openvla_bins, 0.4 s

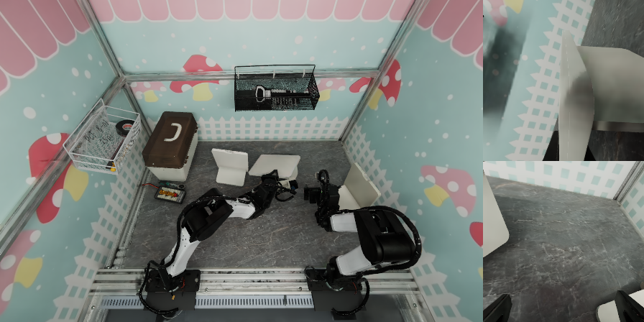R 360 119 946, 13 -43 89, 98 -10 -19, 94. L 160 57 930, 38 -59 71, 30 81 51, 12. Camera 883, 0 -63 -78

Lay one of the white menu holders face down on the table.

128 128 128 128 128 128 255 123 119 122 119 145 109 0
